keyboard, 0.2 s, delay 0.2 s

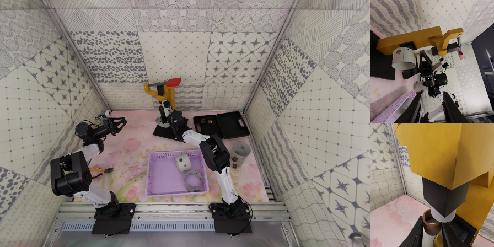R -144 649 647, -59 -1 81, 81 0 59, 27. L -345 615 517, 82 -7 56, 5 -98 -19, 32. Camera 895, 0 78 63, 100 -1 0

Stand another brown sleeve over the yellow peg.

R> d2 f1 x27 L> x1
